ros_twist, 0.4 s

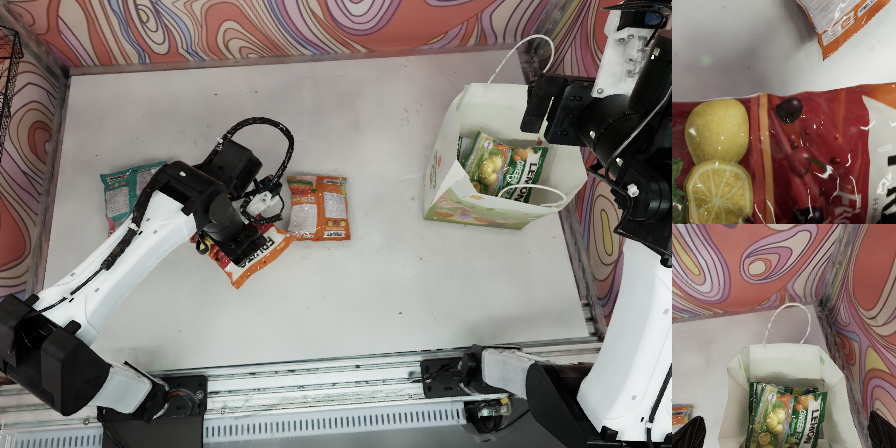R 326 -350 445, 80 -13 -58, -17 -99 0, 93. L 269 123 127, 4 -2 -100, -75 -66 -1, 77. Camera 31 -43 890, 31 -2 -95, -7 -100 0

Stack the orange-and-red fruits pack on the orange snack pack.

right_twist: {linear: {x: 0.000, y: 0.000, z: 0.000}, angular: {x: 0.00, y: 0.00, z: 0.00}}
right_gripper: {position: 0.094}
left_twist: {linear: {x: 0.061, y: -0.089, z: 0.008}, angular: {x: 0.00, y: -0.01, z: -0.72}}
left_gripper: {position: 0.075}
